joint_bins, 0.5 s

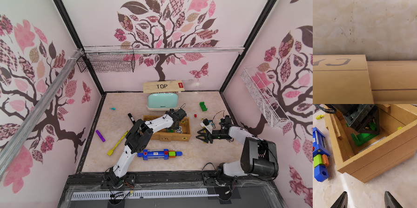R joints -13 82 38 -40 -58 -61, 247 -217 92, 25 81 -52, 83 -46 -32, 49. L joints -49 128 100 -46 -15 -43, 351 -43 36, 37 -4 -93, -8 -100 1, 36. Camera -128 71 888, 64 -1 -77, -2 -100 -1

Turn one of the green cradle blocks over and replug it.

128 128 128 128 128 128 172 128 128 129 127 128 129 131
